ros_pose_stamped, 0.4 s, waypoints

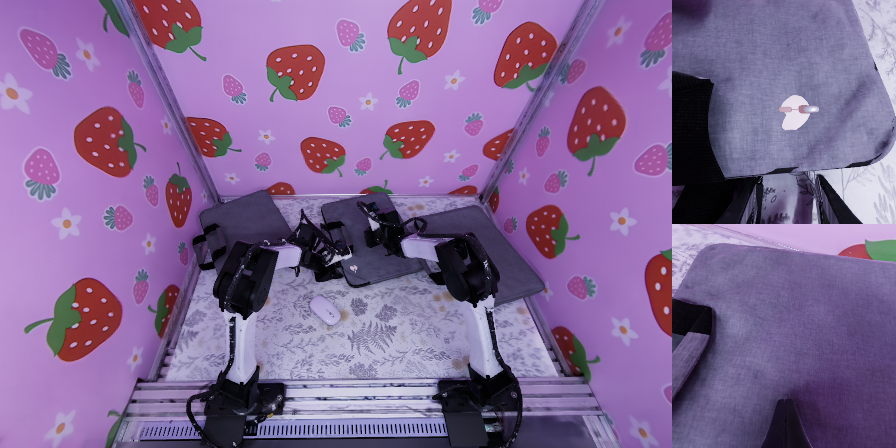R 534 -63 46, 71 32 -63, 41 -91 0, 0. L 380 57 19, 12 -68 -72, -98 -20 2, 40. Camera -123 63 879, 64 0 -77, -1 -100 -1
right_pose: {position: {x: 0.5341, y: -0.0630, z: 0.0456}, orientation: {x: -0.881, y: -0.192, z: -0.423, w: 0.090}}
right_gripper: {position: 0.0000}
left_pose: {position: {x: 0.3798, y: 0.0573, z: 0.0186}, orientation: {x: 0.720, y: -0.586, z: 0.282, w: 0.243}}
left_gripper: {position: 0.0401}

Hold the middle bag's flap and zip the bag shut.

right_pose: {position: {x: 0.5291, y: -0.0649, z: 0.0329}, orientation: {x: -0.888, y: -0.193, z: -0.408, w: 0.088}}
left_pose: {position: {x: 0.3791, y: 0.0560, z: 0.0202}, orientation: {x: 0.717, y: -0.587, z: 0.284, w: 0.247}}
left_gripper: {position: 0.0345}
